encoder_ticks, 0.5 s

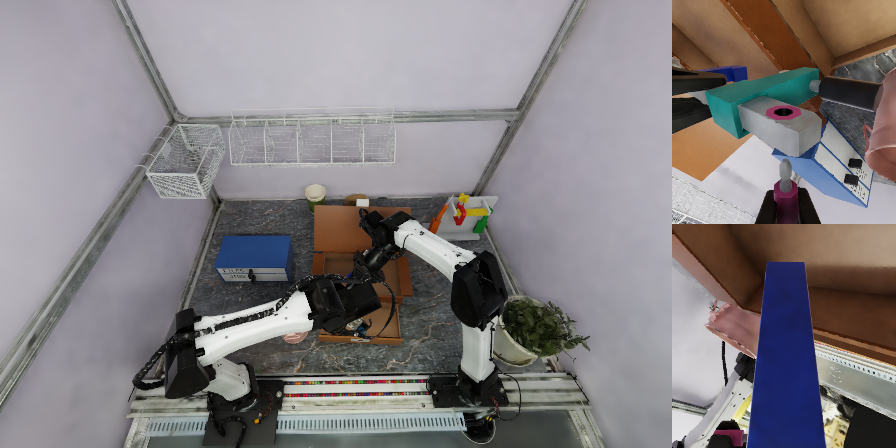R joints 33 114 97 -74 -51 49, 245 11 162, -43 65 -62, -43 -76 -49, 12. L joints -68 84 75 -70 -41 65, 205 78 202, 64 10 -76, -62 65 -43, 11. Camera -115 52 888, 63 0 -77, -1 -100 -1
2422,3348,3148,1205,1465,2603,12,1270,3009,2903,1254,1585,2785,11

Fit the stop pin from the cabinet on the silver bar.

2422,3348,3148,1205,1465,2603,0,1260,3020,2905,1255,1583,2771,0
